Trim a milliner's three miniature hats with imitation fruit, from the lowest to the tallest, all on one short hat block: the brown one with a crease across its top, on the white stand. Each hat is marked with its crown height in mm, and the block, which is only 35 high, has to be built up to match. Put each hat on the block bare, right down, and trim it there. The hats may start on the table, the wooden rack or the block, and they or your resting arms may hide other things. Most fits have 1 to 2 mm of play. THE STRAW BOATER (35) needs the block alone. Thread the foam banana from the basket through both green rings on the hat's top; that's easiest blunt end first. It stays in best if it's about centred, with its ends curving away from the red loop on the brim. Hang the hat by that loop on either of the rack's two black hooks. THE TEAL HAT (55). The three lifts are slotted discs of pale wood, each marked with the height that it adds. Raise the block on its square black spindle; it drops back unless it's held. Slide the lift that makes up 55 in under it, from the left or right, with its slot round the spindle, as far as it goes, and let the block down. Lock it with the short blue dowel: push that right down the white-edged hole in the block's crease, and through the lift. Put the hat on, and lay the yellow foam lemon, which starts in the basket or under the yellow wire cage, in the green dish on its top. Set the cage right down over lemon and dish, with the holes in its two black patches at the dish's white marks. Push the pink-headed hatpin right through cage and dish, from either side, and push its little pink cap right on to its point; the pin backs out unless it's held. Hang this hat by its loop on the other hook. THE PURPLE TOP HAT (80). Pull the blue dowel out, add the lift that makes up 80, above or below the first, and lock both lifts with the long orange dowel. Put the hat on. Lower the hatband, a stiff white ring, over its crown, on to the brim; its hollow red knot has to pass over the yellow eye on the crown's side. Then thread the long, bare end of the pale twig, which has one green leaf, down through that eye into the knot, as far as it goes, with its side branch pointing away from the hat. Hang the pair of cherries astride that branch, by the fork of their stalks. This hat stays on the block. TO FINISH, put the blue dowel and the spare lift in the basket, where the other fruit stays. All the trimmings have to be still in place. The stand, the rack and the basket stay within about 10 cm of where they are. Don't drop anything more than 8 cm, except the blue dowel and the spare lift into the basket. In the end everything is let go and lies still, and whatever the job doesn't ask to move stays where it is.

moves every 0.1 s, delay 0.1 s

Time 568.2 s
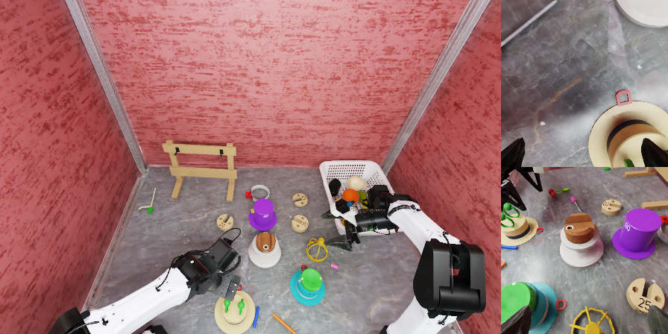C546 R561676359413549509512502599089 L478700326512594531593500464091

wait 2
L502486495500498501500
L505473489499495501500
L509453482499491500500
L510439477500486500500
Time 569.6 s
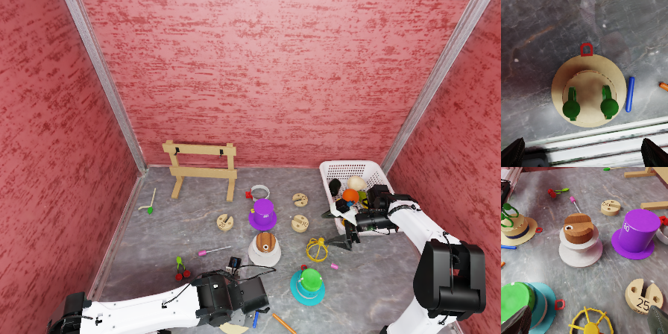C546 R561676359413549509512502599089 L487691304503596528598502482091

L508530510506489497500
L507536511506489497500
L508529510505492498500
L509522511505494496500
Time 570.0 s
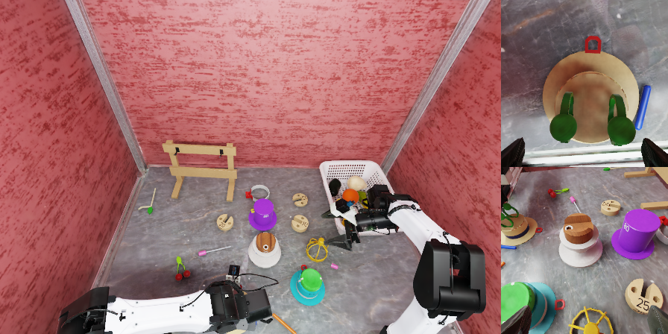C546 R561676359413549509512502599089 L488702304499596530600503492091

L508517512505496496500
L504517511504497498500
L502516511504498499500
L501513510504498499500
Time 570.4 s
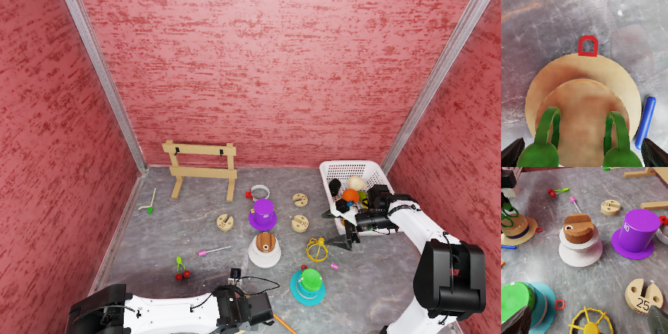C546 R562676359413549509512502599089 L490708305501595531600501494091

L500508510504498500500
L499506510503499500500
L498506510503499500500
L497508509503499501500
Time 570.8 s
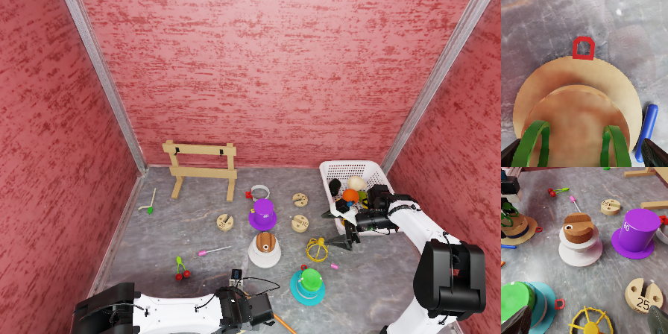C546 R562676359413549509512502599089 L491711306503595532600499495091

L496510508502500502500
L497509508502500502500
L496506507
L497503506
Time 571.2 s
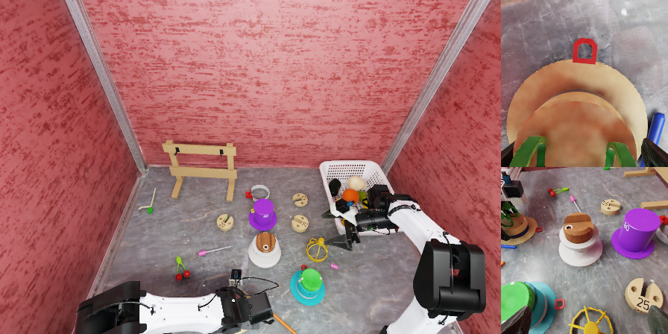C546 R562676359413549509512502599089 L491714307503595532600499496091

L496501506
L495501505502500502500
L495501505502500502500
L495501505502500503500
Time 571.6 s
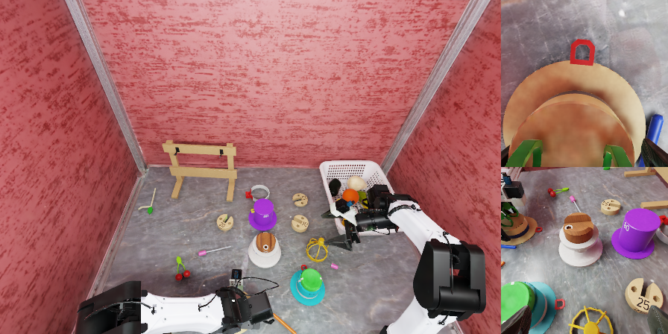C546 R562676359413549509512502599089 L492714307503595532600498496091

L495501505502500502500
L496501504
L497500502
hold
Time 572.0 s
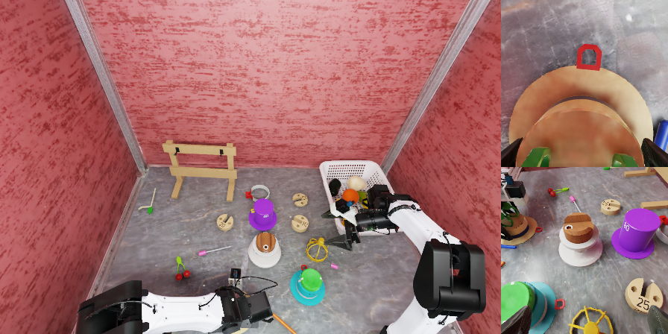C546 R562676359413549509512502599089 L490714309501594534600500496091

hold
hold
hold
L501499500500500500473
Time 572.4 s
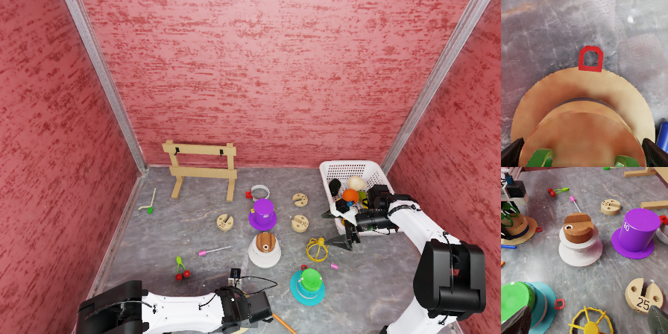C546 R562676359413549509512502599089 L490714309501594534600500496091

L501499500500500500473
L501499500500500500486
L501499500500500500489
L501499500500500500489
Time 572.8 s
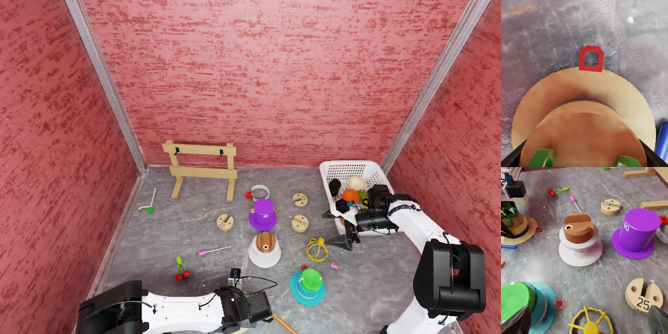C546 R562676359413549509512502599090 L490714309501594534600500496076

L501499500500500500489
hold
hold
hold
hold
hold
L502499500
L502499500
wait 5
L500488500
L500476500
L501465503500503499490
L500460505500506500490
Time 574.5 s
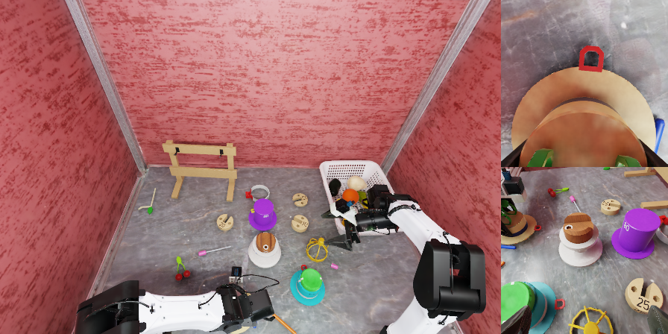C546 R562676359413549509512502599090 L491710309501594534600500496076

L500468508500513501490
L500478511499518503490
L501484514499524504490
L506484515498528502490
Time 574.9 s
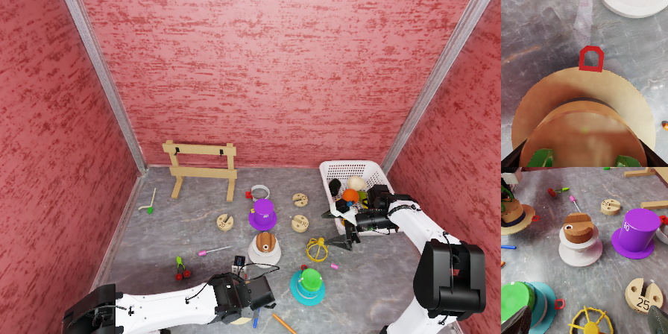C546 R562676359413549509512502599090 L492700314505593535599501485076

L512481516499531500490
L515480515499533499490
L518479515499534498490
L519479515499534498490
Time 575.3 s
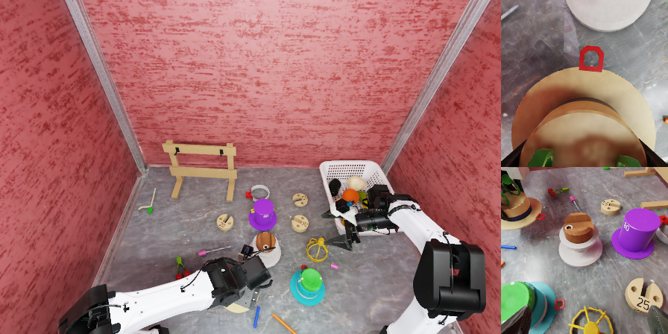C546 R562676359413549509512502599090 L494695320510594533593503464076

L519480516499534498490
L518483515499534499490
L517484514498534499490
L518484513498534499490
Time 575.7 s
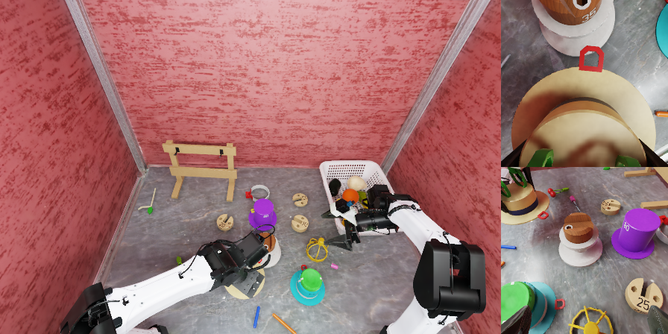C546 R562676359413549509512502599090 L498689327519594529580503440076

L518485513499534498490
L518486513499534498490
L517490513498534498490
L518491513498534497490
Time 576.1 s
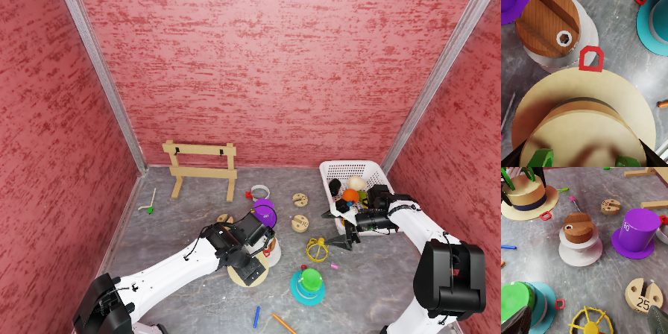C546 R562676359413549509512502599090 L501684335524595522558504419076

L518495513498534497490
L518497512499534496490
L519498512499534496490
L519499512499534495490
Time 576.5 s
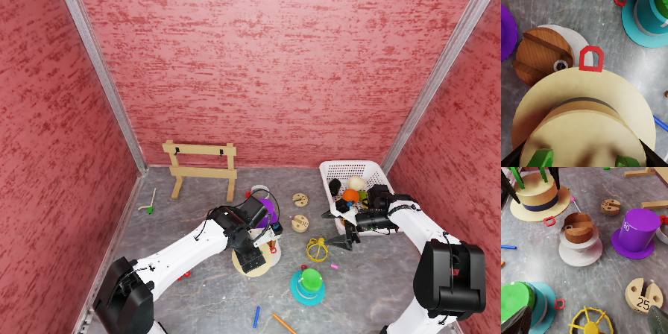C546 R562676359413549509512502599090 L505684341527595513533504406076

L519499512498534495490
L518500512498533495490
L517500512498533495490
L517500511498533495490
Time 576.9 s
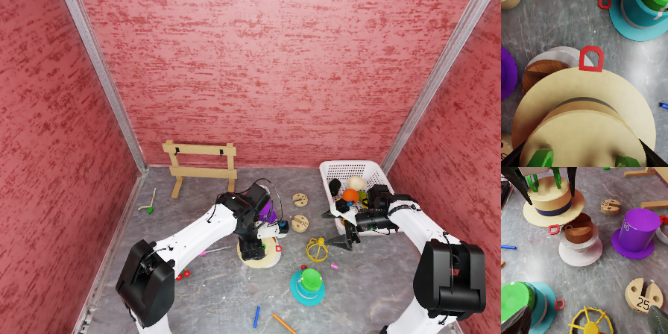C546 R562676359413549509512502599090 L508684348529596506508504400076

L516500510497532495490
L515501509497531495490
L511500502496524495490
L510500500496521495490
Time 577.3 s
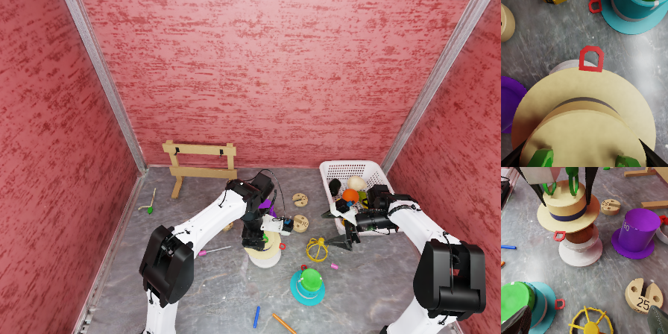C546 R562676359413549509512502599090 L512685354529596498481504402076

L509499498495519495490
L510499500495518494490
L509501500495516495490
L507501496495512495490
